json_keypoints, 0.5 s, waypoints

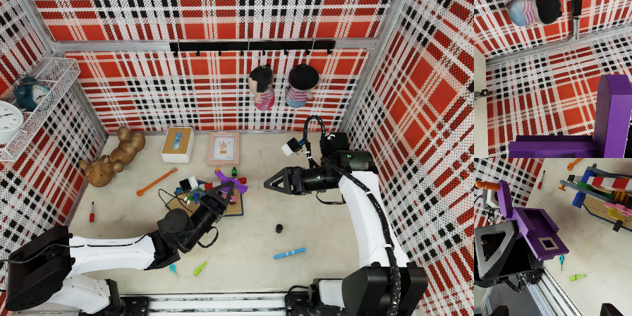R 244 -163 308, 16 87 -46, 43 -48 -76, 58. L 256 -44 278, 78 -62 9, -21 -12 97, 40. Camera -133 -64 879, 64 0 -77, -1 -100 -1
{"right": {"points": [225.5, -267.7, 364.1, 227.9, -144.3, 338.0, 260.9, -181.9, 278.7]}, "left": {"points": [163.2, 30.9, 266.6, 250.1, -47.4, 306.6, 262.7, -40.3, 248.6]}}

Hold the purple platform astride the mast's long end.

{"right": {"points": [208.7, -271.7, 361.3, 226.7, -146.8, 362.7, 223.3, -169.9, 288.2]}, "left": {"points": [189.3, 20.4, 271.2, 240.8, -81.0, 310.8, 240.1, -86.8, 291.7]}}
